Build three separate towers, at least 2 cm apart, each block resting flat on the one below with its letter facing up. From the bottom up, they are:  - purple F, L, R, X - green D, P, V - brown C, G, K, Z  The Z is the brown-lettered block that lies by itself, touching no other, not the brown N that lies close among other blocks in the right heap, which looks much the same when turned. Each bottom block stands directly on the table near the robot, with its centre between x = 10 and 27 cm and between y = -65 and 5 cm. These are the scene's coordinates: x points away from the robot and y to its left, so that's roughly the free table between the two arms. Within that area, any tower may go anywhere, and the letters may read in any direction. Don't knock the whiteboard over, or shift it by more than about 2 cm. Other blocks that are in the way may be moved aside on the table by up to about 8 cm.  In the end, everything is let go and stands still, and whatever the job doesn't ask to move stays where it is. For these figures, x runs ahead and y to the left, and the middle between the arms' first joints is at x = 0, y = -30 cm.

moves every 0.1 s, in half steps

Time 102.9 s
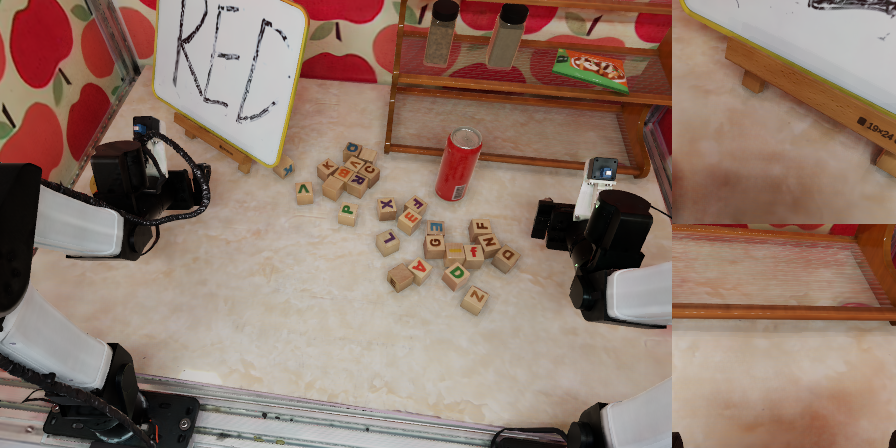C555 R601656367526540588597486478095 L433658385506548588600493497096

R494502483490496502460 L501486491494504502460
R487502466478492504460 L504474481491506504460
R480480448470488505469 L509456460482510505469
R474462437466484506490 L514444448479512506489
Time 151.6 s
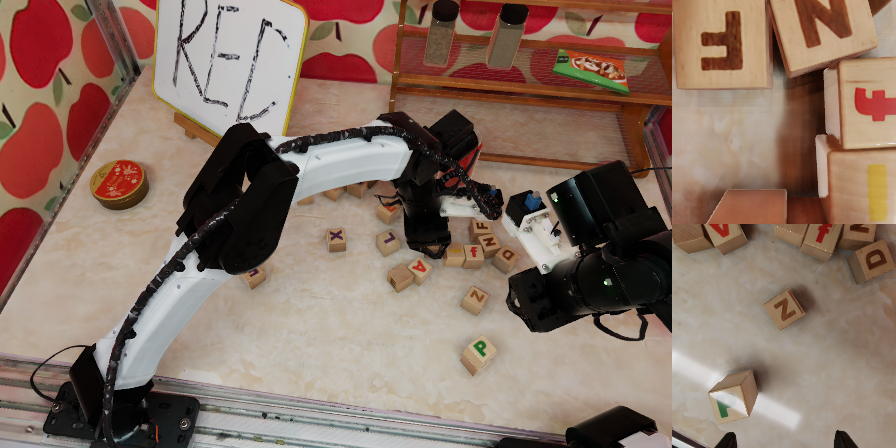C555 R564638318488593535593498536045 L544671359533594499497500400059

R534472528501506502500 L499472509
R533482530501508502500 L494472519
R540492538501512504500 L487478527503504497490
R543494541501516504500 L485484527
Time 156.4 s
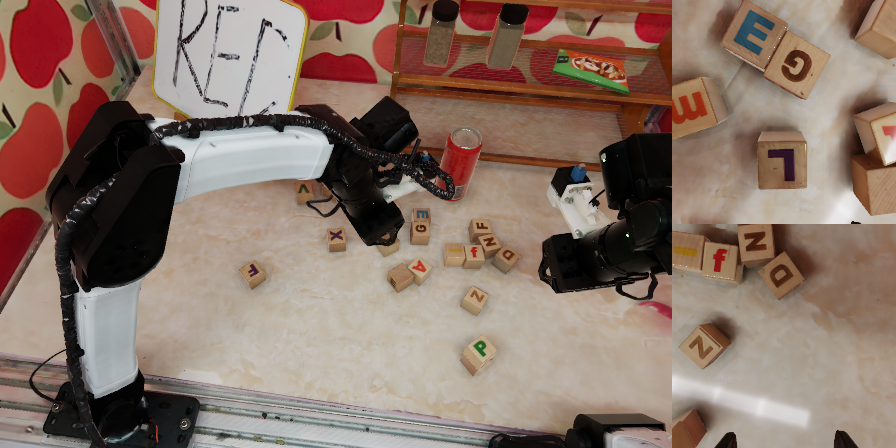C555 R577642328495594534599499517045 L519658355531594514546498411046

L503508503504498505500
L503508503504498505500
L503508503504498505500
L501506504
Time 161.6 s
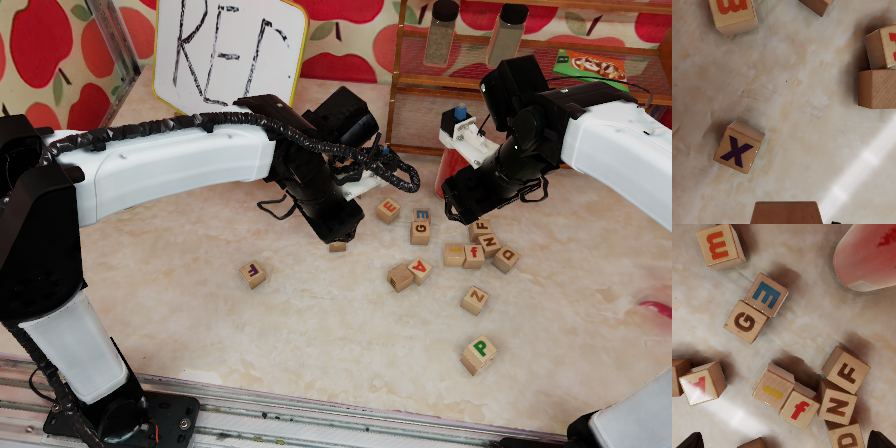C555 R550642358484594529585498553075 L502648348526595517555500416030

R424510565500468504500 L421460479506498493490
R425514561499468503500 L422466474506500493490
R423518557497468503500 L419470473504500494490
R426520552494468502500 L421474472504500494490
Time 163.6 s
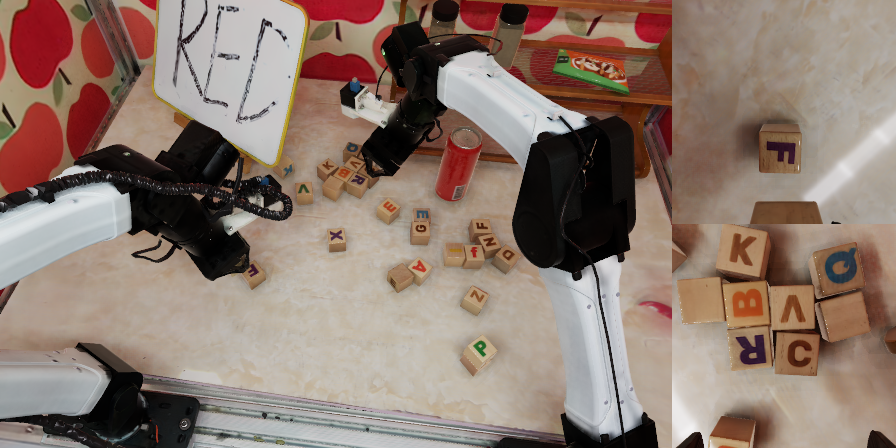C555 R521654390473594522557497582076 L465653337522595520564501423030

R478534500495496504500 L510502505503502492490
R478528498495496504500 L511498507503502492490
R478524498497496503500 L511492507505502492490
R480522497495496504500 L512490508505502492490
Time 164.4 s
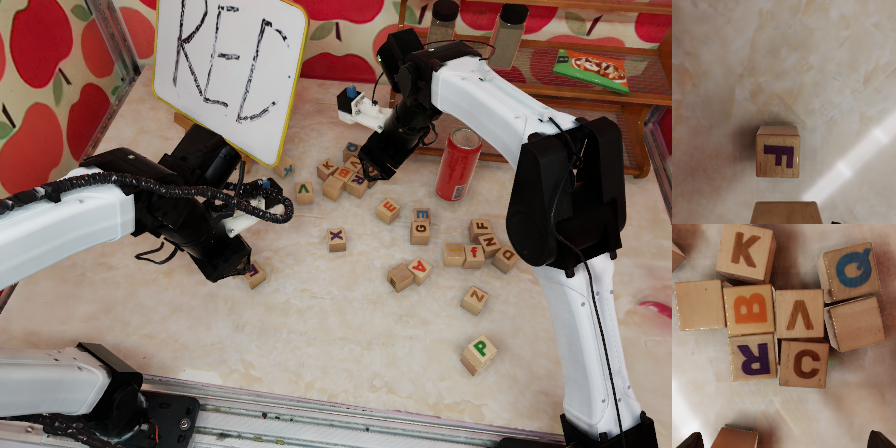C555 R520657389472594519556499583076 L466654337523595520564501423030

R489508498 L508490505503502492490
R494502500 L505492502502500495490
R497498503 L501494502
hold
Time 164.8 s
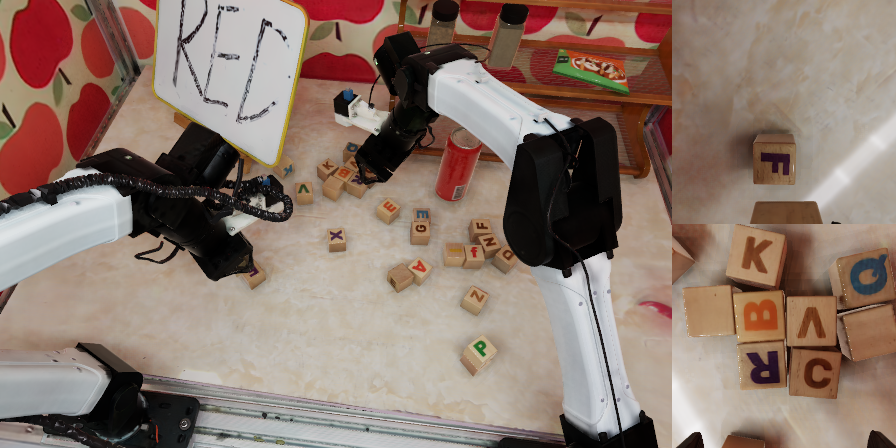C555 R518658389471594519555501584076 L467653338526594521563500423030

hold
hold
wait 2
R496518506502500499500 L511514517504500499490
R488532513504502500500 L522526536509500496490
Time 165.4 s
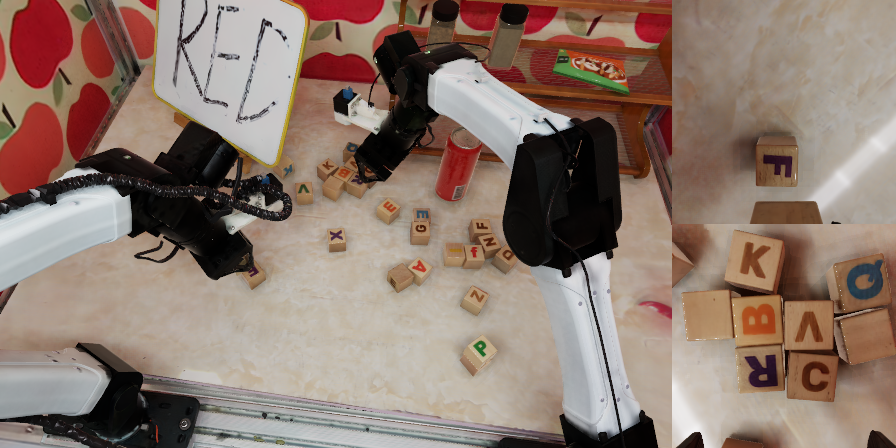C555 R518658390470593520555500584076 L467653339526594522564500423030

R489544511502500499500 L522542536506500498490
R492552501497500497500 L518552530
R499542496494502496500 L510544515499500503490
R503528492 L504534505499500503490
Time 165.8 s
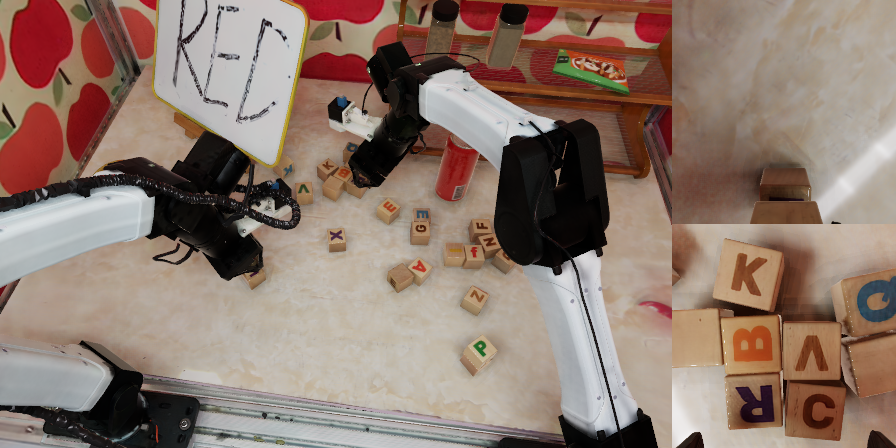C555 R516664391470593520554500584076 L469660342526594522564500423030

R506514493 L503520501
R507508495 L500514500
R506508493 L500510500
R506508493 L499510498
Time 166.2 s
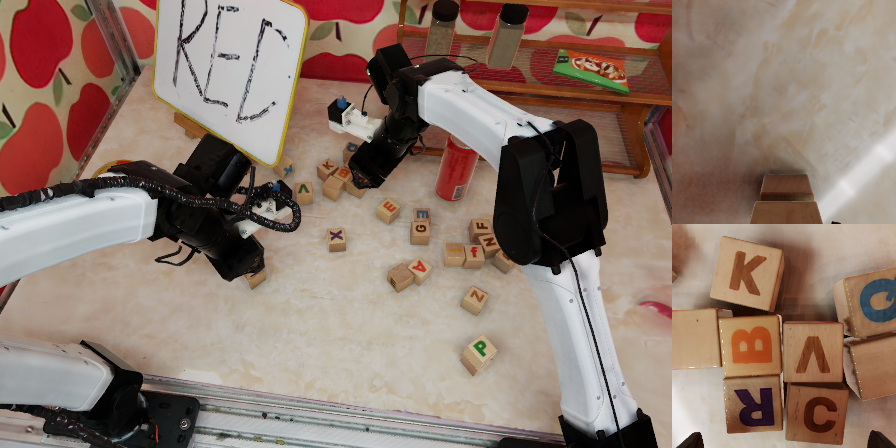C555 R516664391470593519554500584076 L469661342527594522564500423030

R506508493 L499510498
R505504496 L499510496
R500510504502500499500 L499512498
R493516511504500500500 L499516498
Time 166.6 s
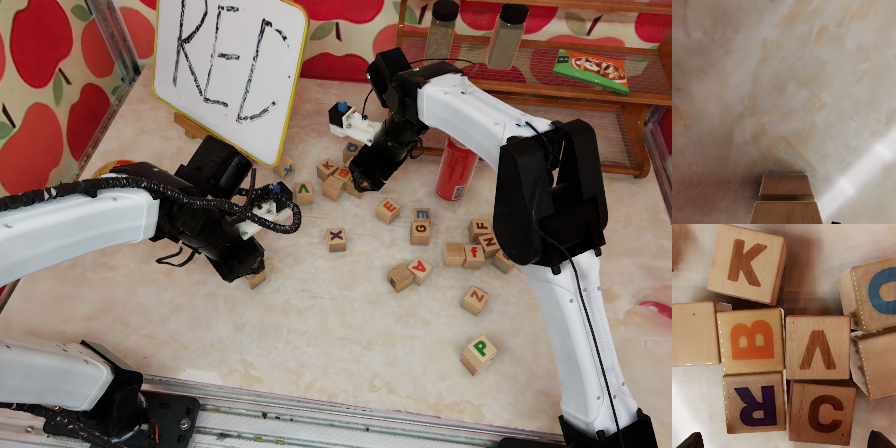C555 R516666391470594519555501584076 L469662342526594522564500423030

R490530512 L500512500499500503516
R487542511 L500508500499500503516
R489546506 L501482504502500499513
R494542502497500497500 L500460506506500498500
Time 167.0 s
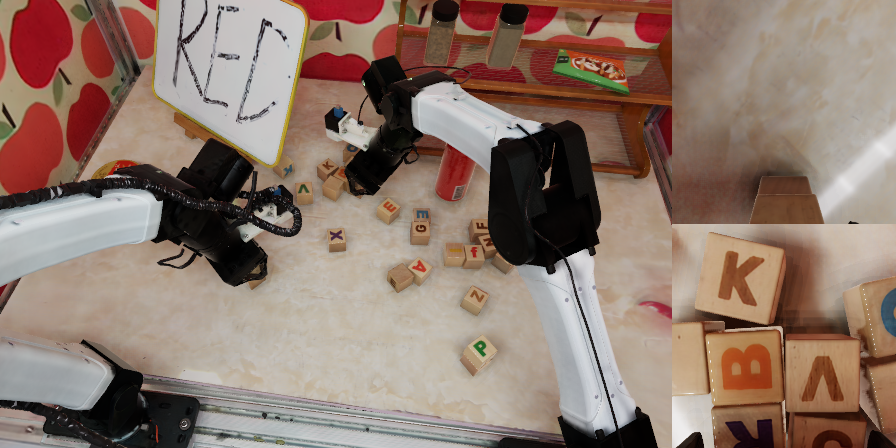C555 R514670392470593520555500584076 L469663342526594521564500423045

R499526503 L496442501502496499500
R500514504 L495428498500494500500
R500504506 L489414493499480503500
R498498507 L479410484495468504500
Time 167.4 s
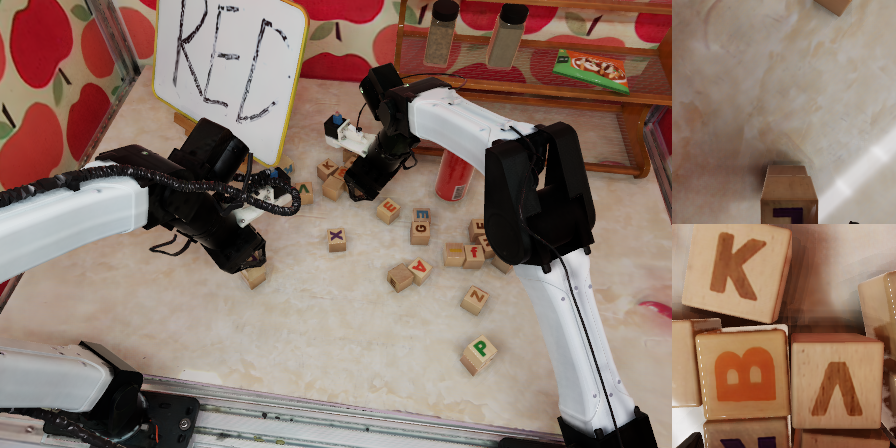C555 R514673391471594518555501584076 L469653343526594523566500425045

R498498507 L479432484495470504500
R498498507 L465434481495468504500
R498498507 L452436480495466504500
R500498506 L455442483497470503500
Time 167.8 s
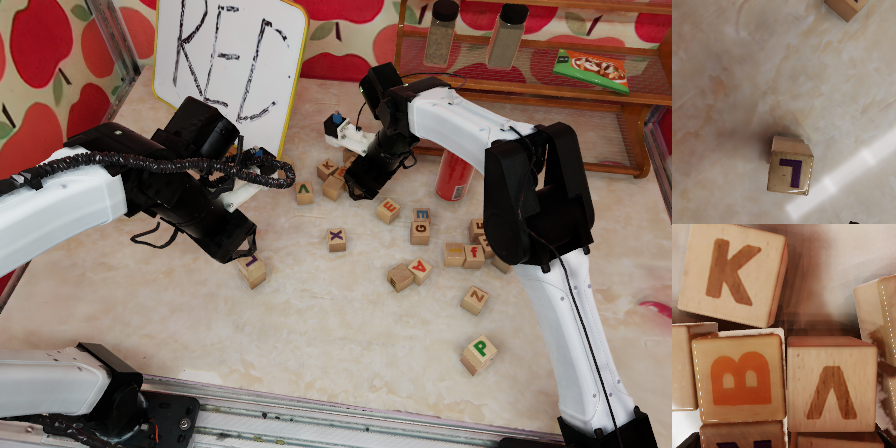C555 R514673392471594519555500584076 L466644341523594525575499434045

R501500504502500499473 L442438488501466502500
R500500500500500500473 L429444486501464502500
R500500500500500500485 L438458489501470502500
R500470500505500502490 L437468492503470501500
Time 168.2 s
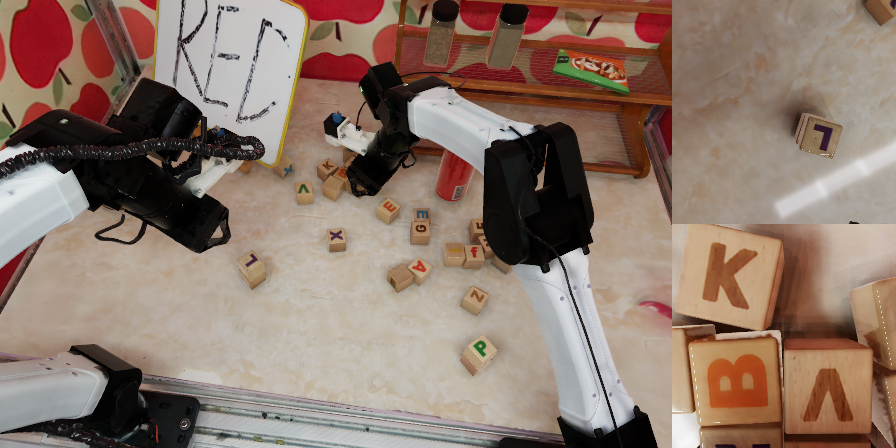C555 R514673392471594519555500584059 L458637340520593530584499446045

R502440499510500505490 L433480493503470501500
R500434500511500507490 L439486497503472501500
R505436490513500506490 L447504496501476502500
R507440485513500506490 L454524498499478503500
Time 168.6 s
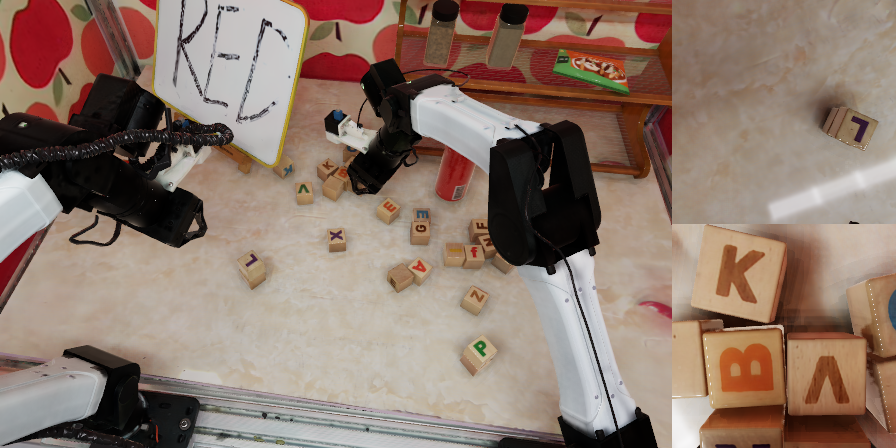C555 R515670391471593520555499584059 L450636340516593533591500458045

R512480474505500502490 L464536496493482505500
R512512474498500501490 L479532501495488504500
R509522479497500499490 L491520505497494503500
R506508487 L491512505499494503500
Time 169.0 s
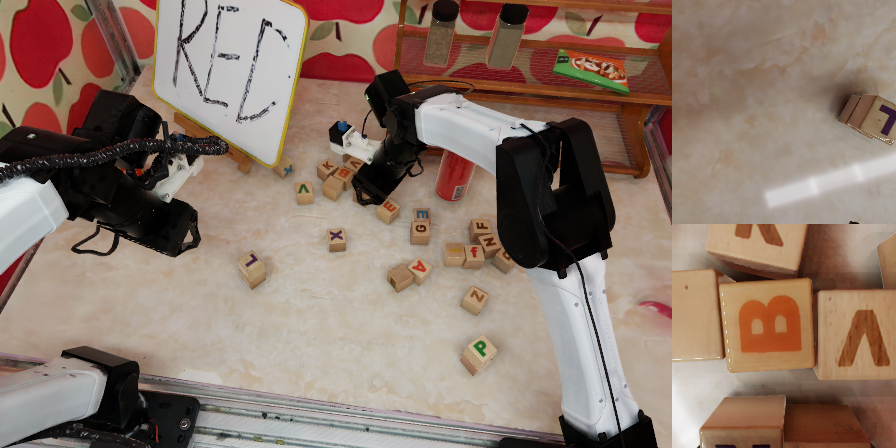C555 R516673387471594519555500584059 L447641339513594530592499462045

R502496493 L491504505501494502500
R503496490 L493500503501494502500
R503496490 L493500503
R503496490 L493500503
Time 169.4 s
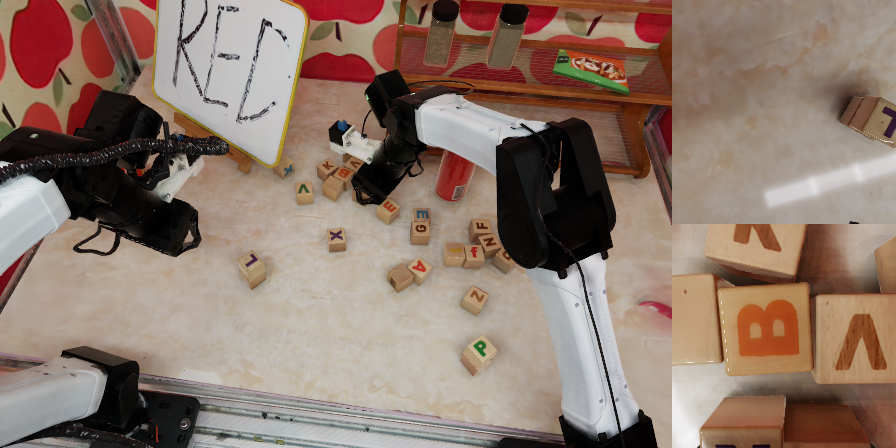C555 R516673387471594520555500584059 L447641340513594530593499462045

R503496490 L493500503
R503496490498500501517 L494500502
R503496490497500499517 L494500502
R502496493497500499513 L496498501
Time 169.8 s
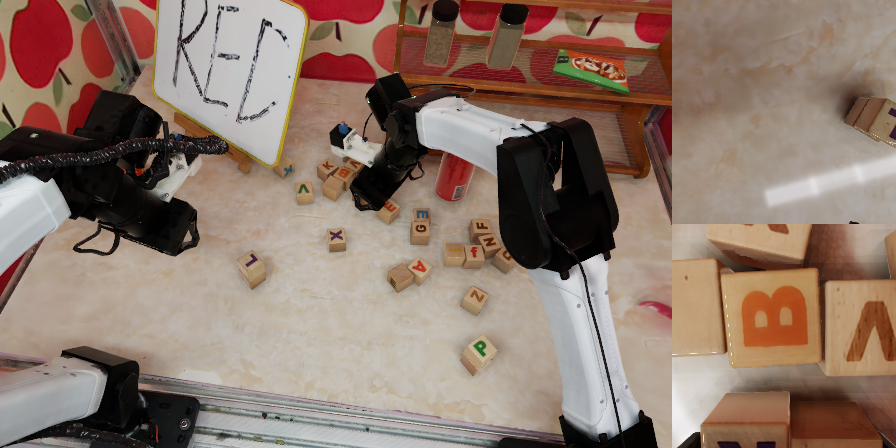C555 R517674386471594519555500584075 L446641340512595530593500464045

R500490500 L498498501
R499488503
R500488504
R497458510506500504500
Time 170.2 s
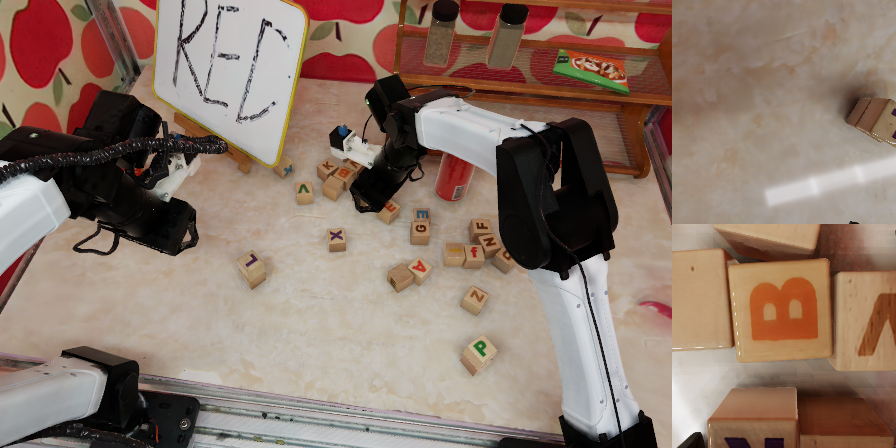C555 R517674385472594518555501584075 L446641340512595530593500464045

R496428512510500505500
R495414515513500506500
R495404521514504508500
R497410520511508507500
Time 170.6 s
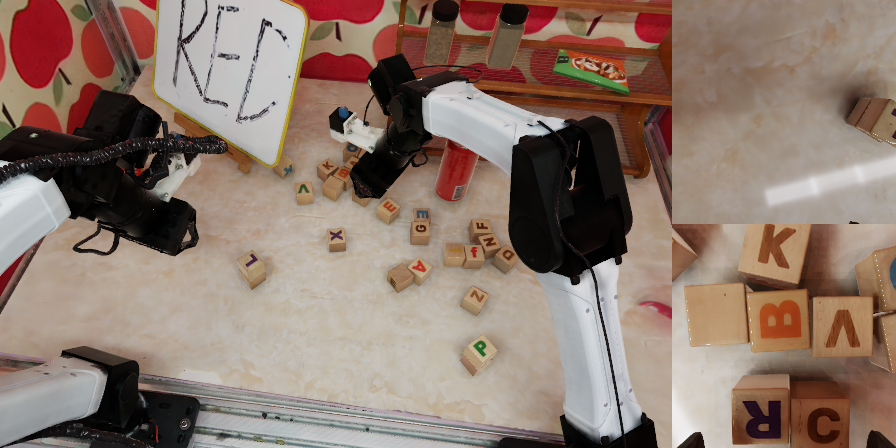C555 R516663387469593523555498583075 L446641340512595530593500464045

R495420515509524507464
R495424508510538509464
R480434493513548512480
R464444479514554514500
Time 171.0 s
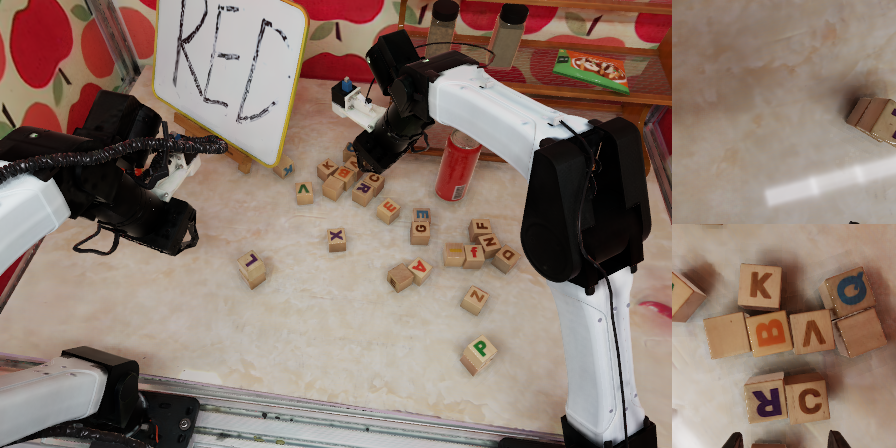C555 R515651386471590532568496573040 L446641340512595530593500464045

R451462472516558515500
R443470479517560517500
R443476485519562516500
R445476491520562518500
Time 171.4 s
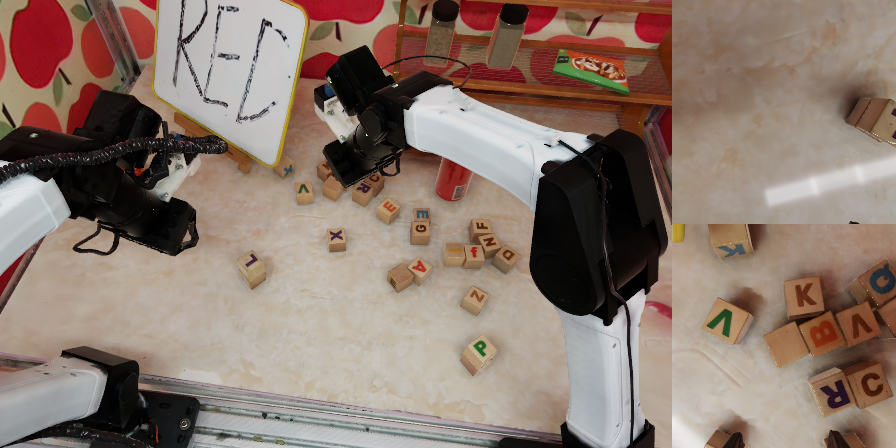C555 R505648378475587542584497555040 L446641340512595530593500464045

R448502494518560513500
R452526492514556510500
R467532502513546506500
R466544506510544505500
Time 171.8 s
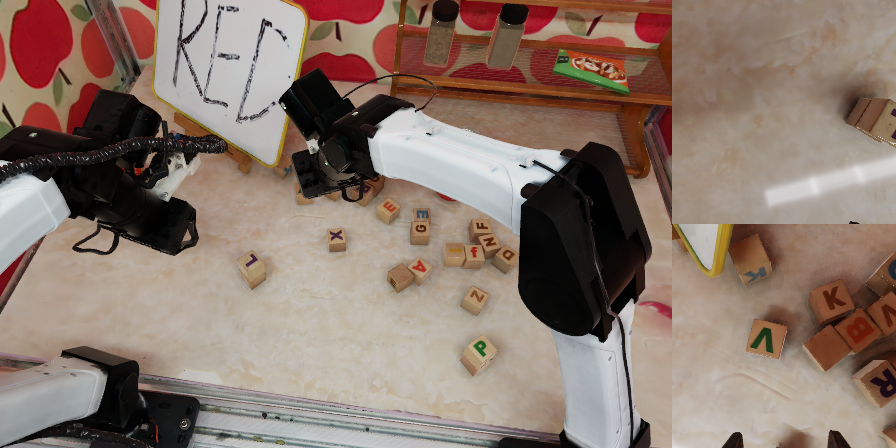C555 R496647373481583552593499536040 L446641340512595531593500464045

R465550509510540505500
R464548512512538504500
R467536519513530506500
R471526530515526507500
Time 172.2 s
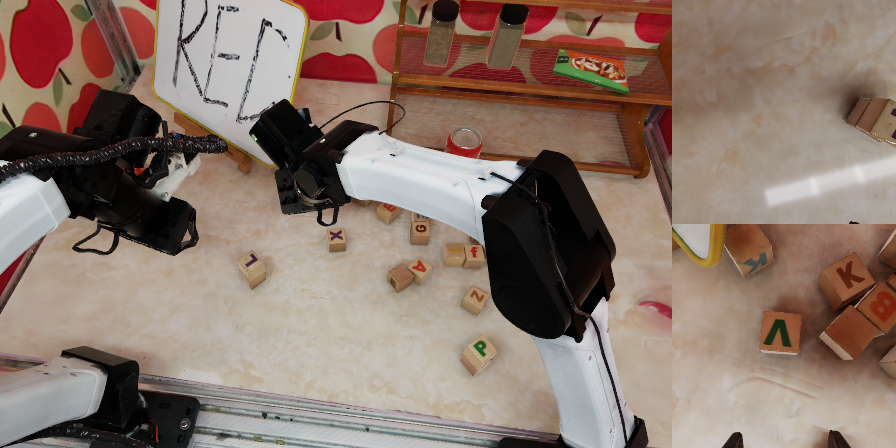C555 R491653370488582555598499522040 L446641340512595530593500464045

R480524538513522506500
R486528537512518504500
R489530532510514503500
R492526529509512501500
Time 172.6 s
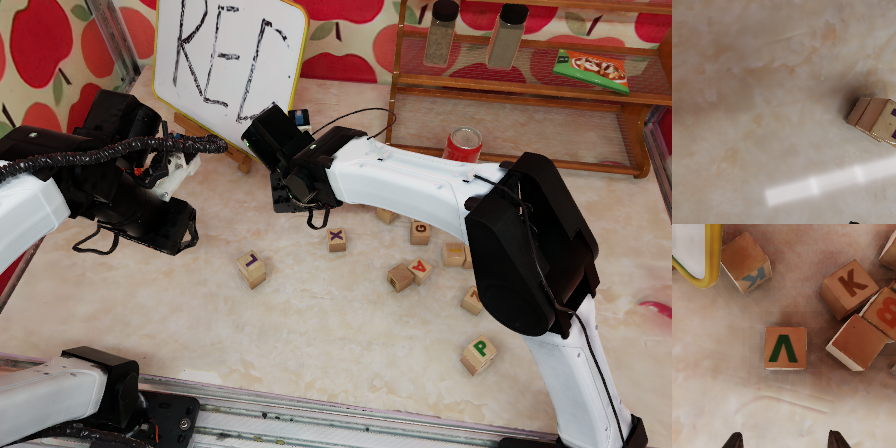C555 R489655372490581558599501515040 L446641340512595530593500464045

R493526526506508500500
R490528525506504498500
R492532524
R492528524505500496500
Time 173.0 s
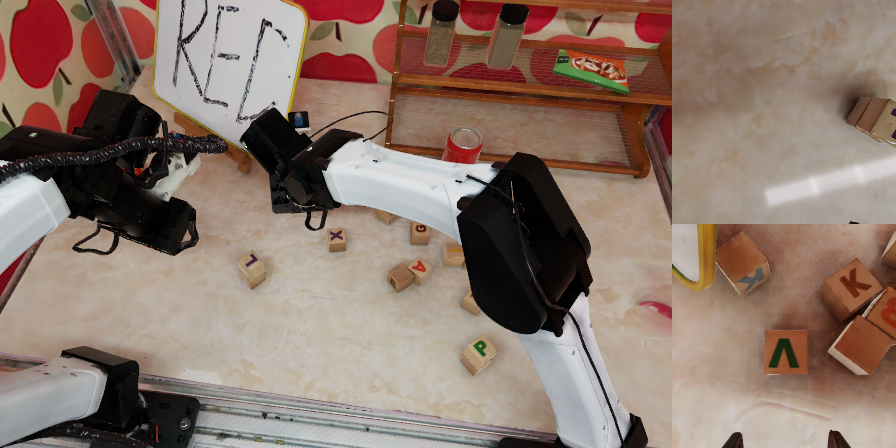C555 R489657373491581559599501514040 L446641340512595530593500464045

R493524522
R495520521
R495518521
R495518521
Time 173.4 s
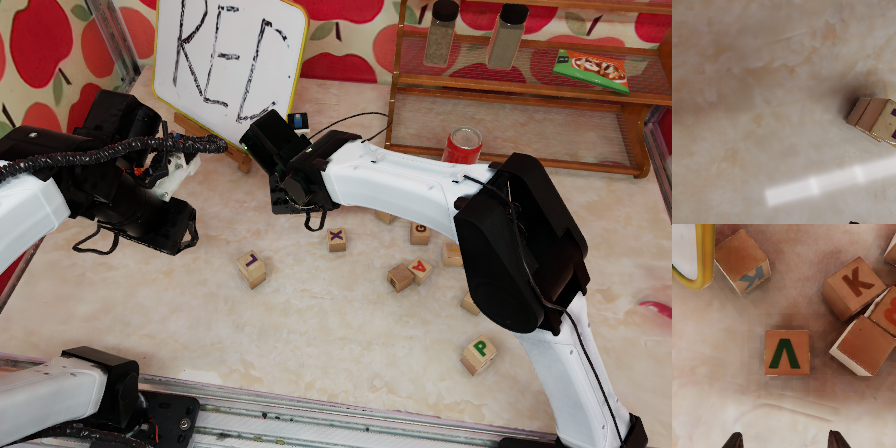C555 R488658374491581559599500514040 L446641340512595530593500464045

R494518519
R497516516
R500510511
R498500507
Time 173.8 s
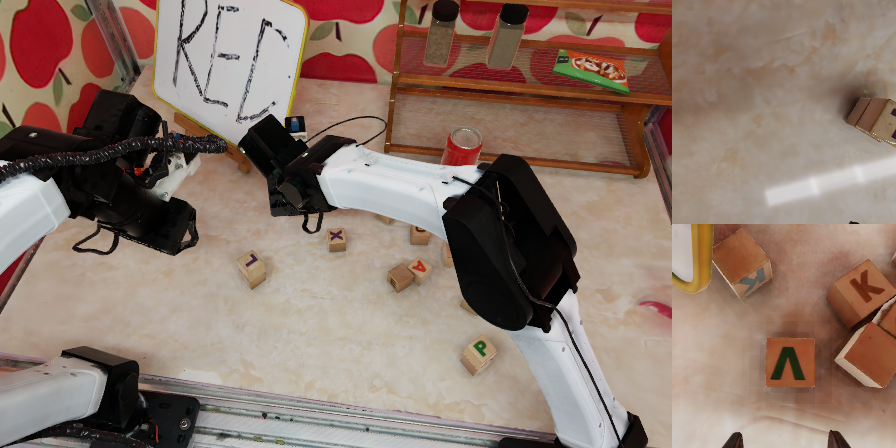C555 R488660375492580560599499515040 L446641340512595530593500464045

R500496504
R499496503
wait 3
R501502497
R501502497
R502514510
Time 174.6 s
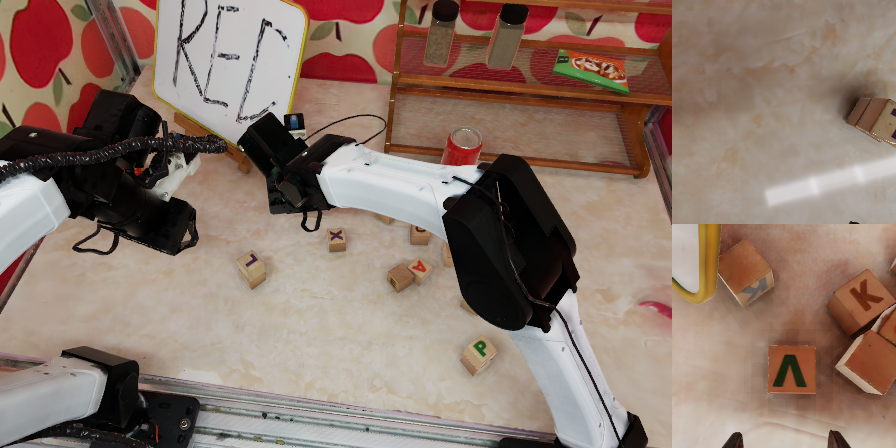C555 R487659376492579561599499515040 L446641340512595530593500464045

R500524522500500500500
R502532527
R506532528
R503518520
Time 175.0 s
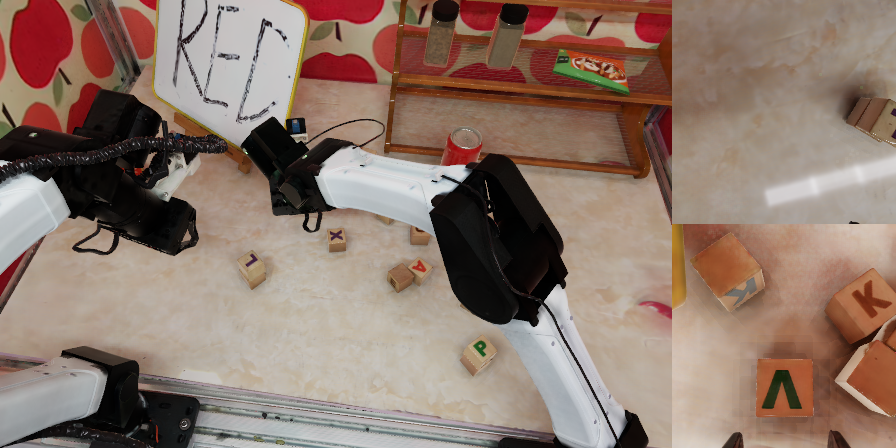C555 R488665379494579560599497514040 L446641340512595530593500464045

R498504511
R493496505
R494496502
R494498502
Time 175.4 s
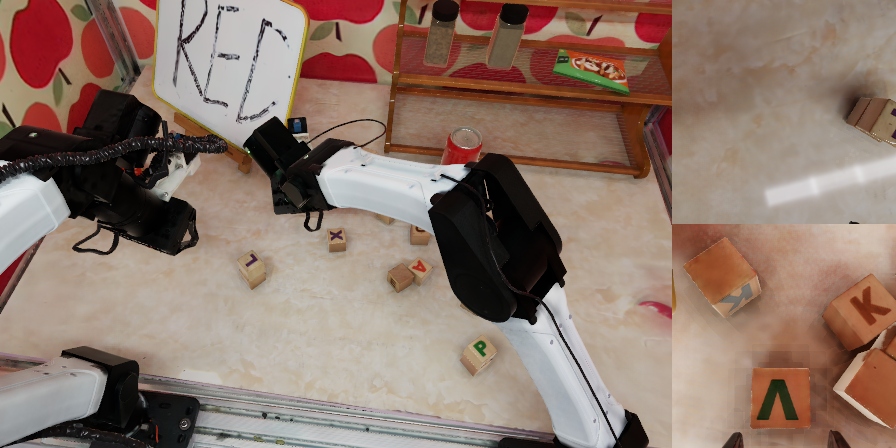C555 R488665380493579561599498514040 L446641340512595530593500464045

R496498501
R496498501
hold
R494514513
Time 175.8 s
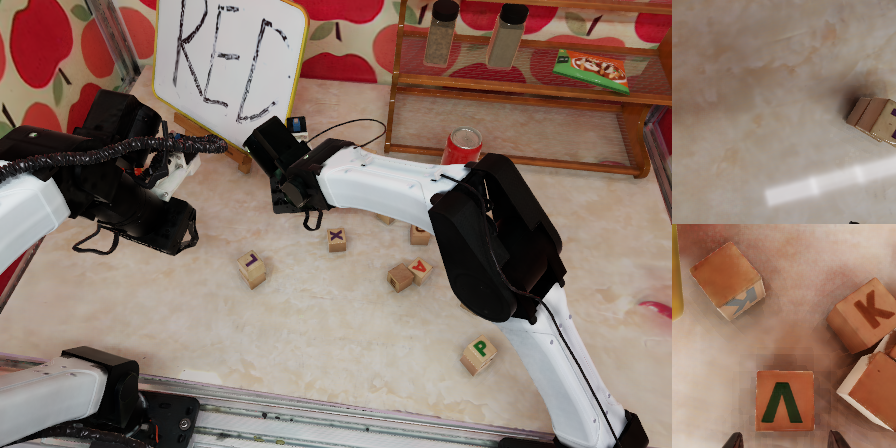C555 R488665380492579561599498514040 L446641340512595531593500464045

R492528524
R494540530
R499546526
R503532514
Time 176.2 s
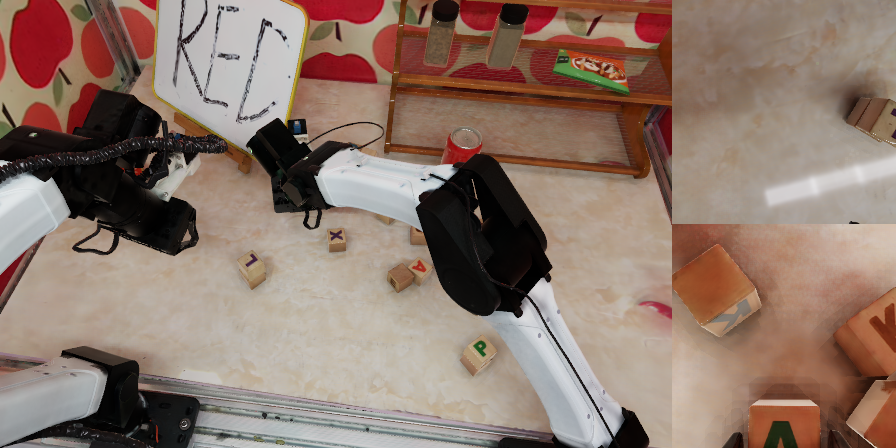C555 R488670384493579561599498514040 L446641340512595531593500464045

R499512509
R495500504
R494498502
R496498501
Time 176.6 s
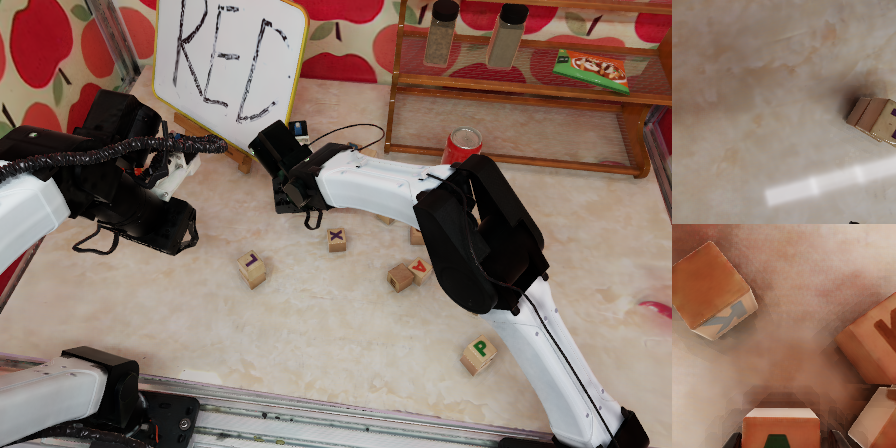C555 R488671385492579561599499514040 L446641340512595531593500464045

hold
R498500501498500501479
R498500501498500501479
R500502500497500499488
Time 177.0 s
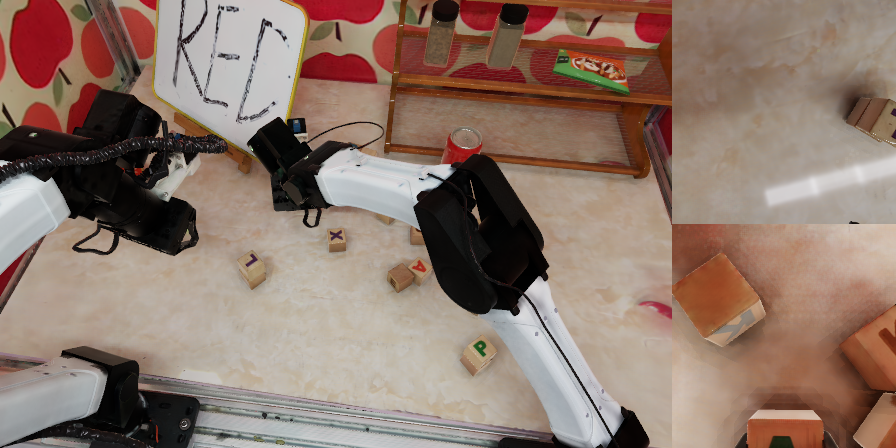C555 R487670385491579561599500515030 L446641340512595531593500464045

R503508497497502497489
R505508496497502497489
R507506495497502497489
R505472496500502500490
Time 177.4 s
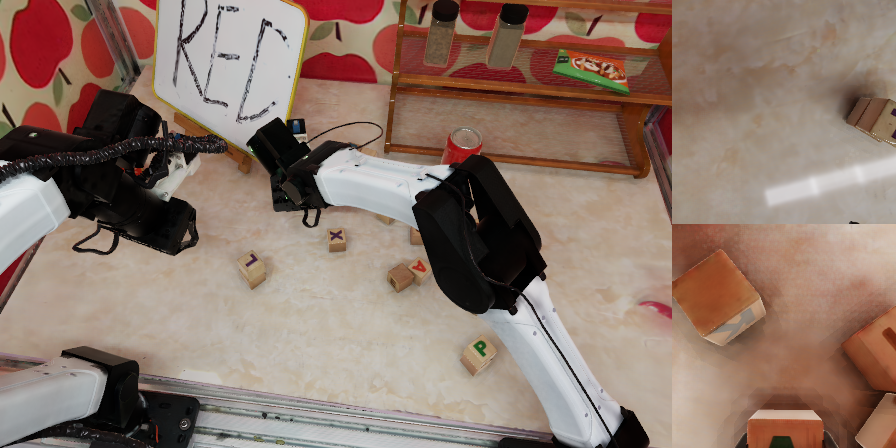C555 R487671385492579560599499515030 L446641340512595531593500464045

R507442495503500503490
R505434496
R505414496
R501394497504500505490
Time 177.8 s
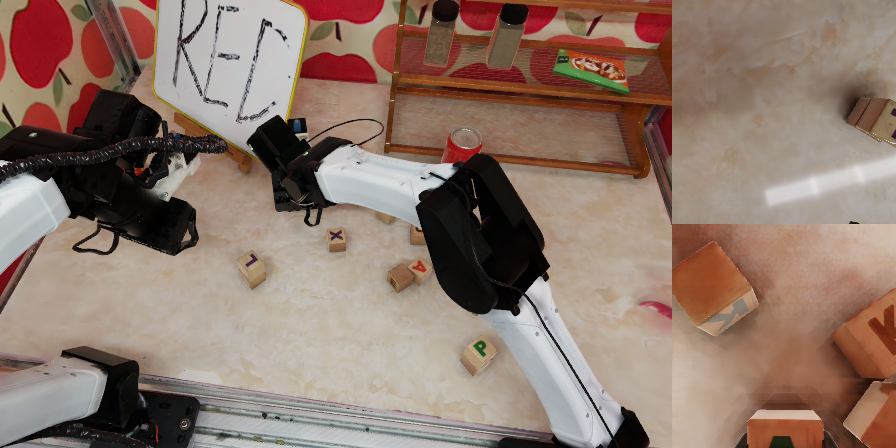C555 R488669384493581559599498515030 L446641340512595531593500464045

R500370496507494508490 L506500504502498499500
R503356492511490511490 L512498510
R508372486510490509490 L513498512
R523390470510488509490 L521498522
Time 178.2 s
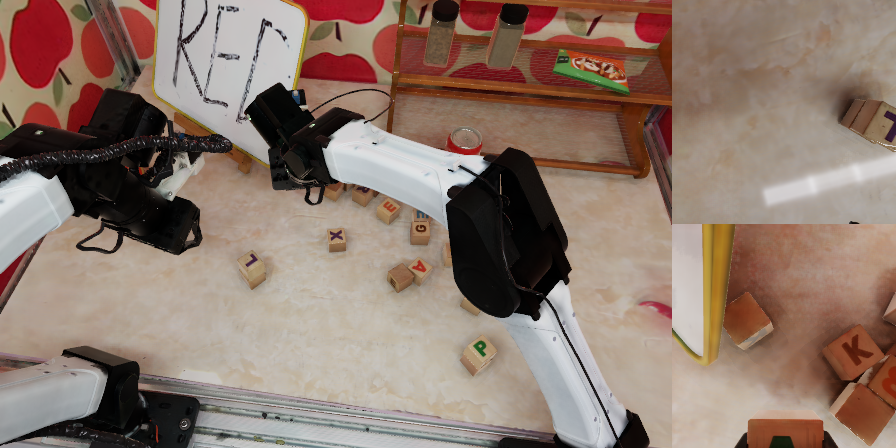C555 R488653384488578561598501518030 L448641340512595530593500464045

R539420451507488506490 L528496528506496498500
R546436442506486504490 L534496532506496498500
R541434446509486507490 L541496536506496498500
R540432448510486509490 L549496539506498500500
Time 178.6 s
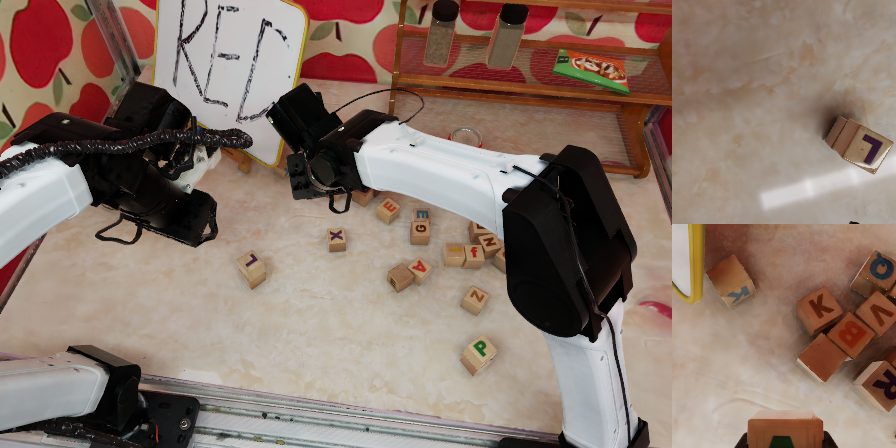C555 R496648374486580559597499523030 L454641344513595529593499463045

R544438442510486509490 L555496543506500500500
R548446441509486507490 L560496546506500500500
R549452438508486505490 L566498550506500498500
R549458438507486506490 L570498550506500498500
